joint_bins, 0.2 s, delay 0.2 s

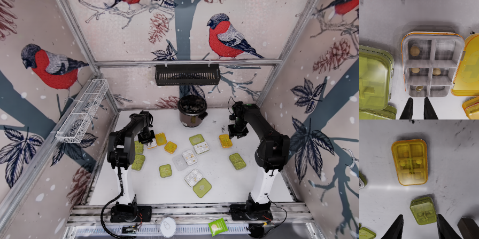R joints 4 115 104 -81 1 0, 379 -283 124, -2 -1 -100, 6 -100 0, 42. L joints -5 121 94 -65 3 -23, 393 259 43, -3 -2 -100, 30 -95 1, 12. Camera -118 50 887, 65 0 -76, -1 -100 -1

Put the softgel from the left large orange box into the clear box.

128 128 128 128 128 128 117 128 128 128 128 128 128 31
